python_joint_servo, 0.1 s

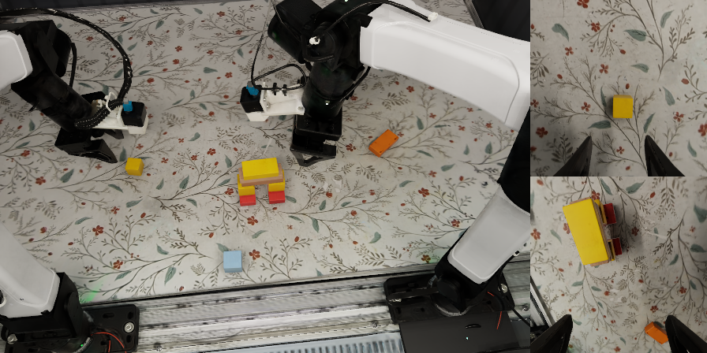R joints 37 97 82 -70 -6 -40, 248 -95 139, -1 14 -99, 98 -20 -4, 84. L joints -1 102 73 -64 20 100, 304 244 77, -7 -33 -94, -98 18 1, 49. Camera -114 11 708, 46 -5 -88, -10 -100 0
right.servo_j([0.644, 1.690, 1.438, -1.222, -0.098, -0.706])
right.gripper.move(0.084)
left.servo_j([-0.014, 1.781, 1.269, -1.109, 0.342, 1.741])
left.gripper.move(0.049)

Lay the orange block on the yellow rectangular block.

right.servo_j([0.516, 1.599, 1.348, -1.190, -0.094, -0.684])
